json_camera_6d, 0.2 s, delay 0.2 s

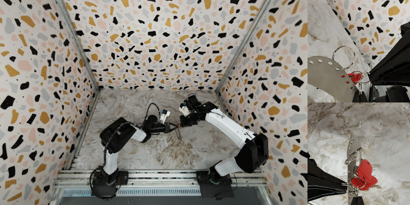R 180 142 815, -32 47 82, 93 -2 37, 2. L 146 157 831, 98 -3 21, 21 -13 -97, 2. Camera 874, 3 -64 -76
{"right": {"position": [0.180, 0.142, 0.815], "rotation": [-0.192, -0.883, 0.428, 0.928, -0.021, 0.373], "gripper": 0.002}, "left": {"position": [0.146, 0.157, 0.831], "rotation": [-0.056, -0.992, 0.117, 0.208, -0.126, -0.970], "gripper": 0.002}}

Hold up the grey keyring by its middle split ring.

{"right": {"position": [0.178, 0.142, 0.812], "rotation": [-0.194, -0.883, 0.427, 0.925, -0.020, 0.379], "gripper": 0.000}, "left": {"position": [0.140, 0.165, 0.846], "rotation": [-0.054, -0.989, 0.138, 0.179, -0.145, -0.973], "gripper": 0.000}}
